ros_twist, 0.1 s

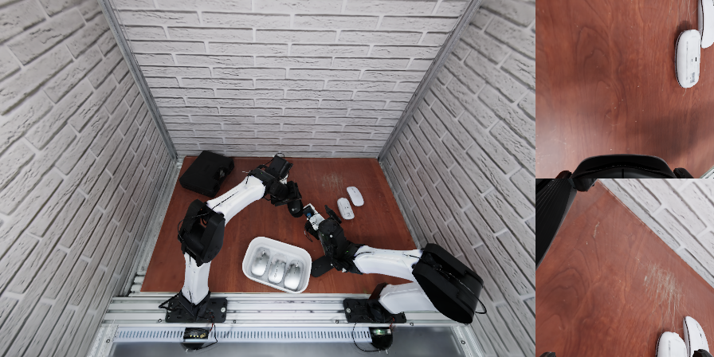R 319 -138 131, 94 4 -34, 26 -74 62, 76. L 367 -34 161, 20 -57 -80, -2 -81 58, 59. Camera -111 83 882, 63 -2 -78, 0 -100 2

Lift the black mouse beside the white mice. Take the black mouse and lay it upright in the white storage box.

right_twist: {linear: {x: 0.038, y: -0.069, z: -0.024}, angular: {x: 0.17, y: 0.36, z: -0.20}}
right_gripper: {position: 0.075}
left_twist: {linear: {x: -0.060, y: 0.003, z: -0.009}, angular: {x: 0.29, y: -0.15, z: -0.62}}
left_gripper: {position: 0.045}
